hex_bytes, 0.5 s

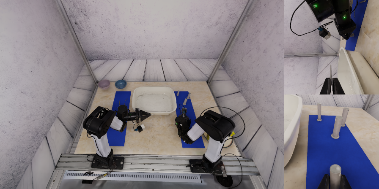R 291 816 483, 32 32 89, 95 -15 -28, 13. L 18 722 437, 99 5 13, -5 100 -2, 2. Camera 862, -3 76 65, 100 4 0

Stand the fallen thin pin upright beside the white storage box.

7667E480F62C9258D5FFF800800800800800800FFF
